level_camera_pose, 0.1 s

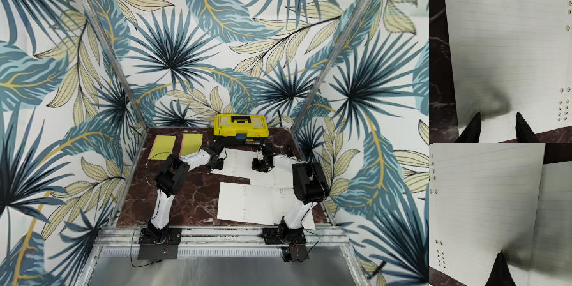R 253 887 511, -31 90 29, 93 36 -12, 0. L 31 885 519, 27 93 25, 96 -22 -18, 41. Camera 906, 1 78 63, 100 -1 0
R563722378469590529593536488000 L508721380527593525596478482041

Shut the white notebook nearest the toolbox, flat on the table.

R566726370472594519595531489000 L505725371521596518597481488042
